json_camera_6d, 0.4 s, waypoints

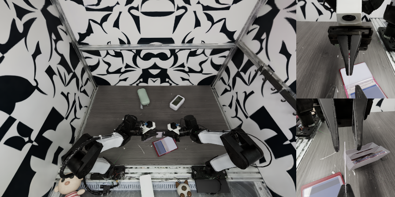R 110 235 821, -95 20 24, -1 -77 64, 0. L 48 214 797, 95 12 29, 9 79 -61, 24. Camera 896, 0 -62 -78
{"right": {"position": [0.110, 0.235, 0.821], "rotation": [-0.314, -0.602, -0.735, -0.007, -0.772, 0.635], "gripper": 0.000}, "left": {"position": [0.048, 0.214, 0.797], "rotation": [0.302, -0.605, -0.737, 0.086, 0.787, -0.611], "gripper": 0.024}}

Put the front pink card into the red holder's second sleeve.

{"right": {"position": [0.108, 0.234, 0.817], "rotation": [-0.352, -0.724, -0.594, 0.037, -0.645, 0.764], "gripper": 0.000}, "left": {"position": [0.018, 0.216, 0.789], "rotation": [0.355, -0.596, -0.720, 0.095, 0.789, -0.606], "gripper": 0.084}}
